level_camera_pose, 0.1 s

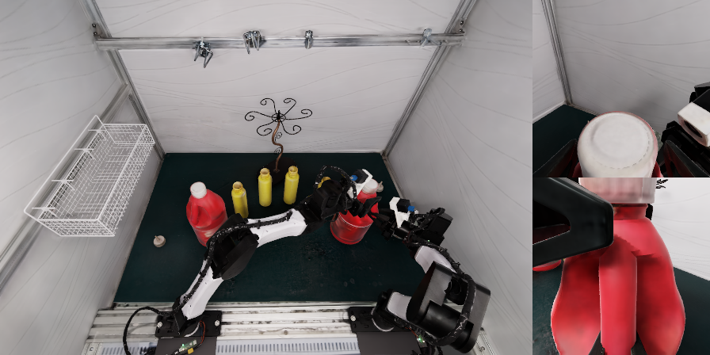R 355 694 430, -74 10 67, 67 0 74, 14. L 327 608 458, 91 2 40, 40 -2 -91, 77. Camera 880, 0 76 64, 100 0 0
R589673358426510567567500574014 L582652364591502540540498409077

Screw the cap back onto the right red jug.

R589674358427511568568500573000 L580647364591500542542499409079
